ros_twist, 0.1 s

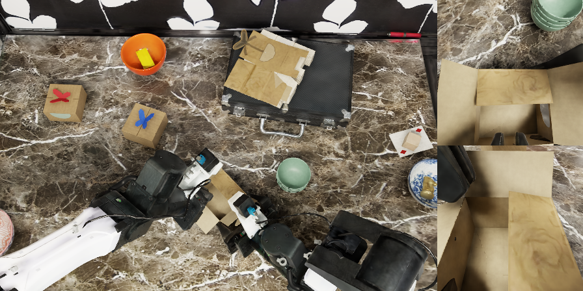R 249 -15 21, 69 62 -37, 67 -74 0, 83. L 262 42 90, 34 -56 -75, -76 -64 14, 10. Camera -1 -3 939, 40 2 -92, 1 -100 -2

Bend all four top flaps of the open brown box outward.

right_twist: {linear: {x: 0.000, y: 0.000, z: 0.000}, angular: {x: 0.00, y: 0.00, z: 0.00}}
right_gripper: {position: 0.081}
left_twist: {linear: {x: 0.016, y: -0.013, z: -0.038}, angular: {x: 0.01, y: -0.01, z: 0.03}}
left_gripper: {position: 0.009}
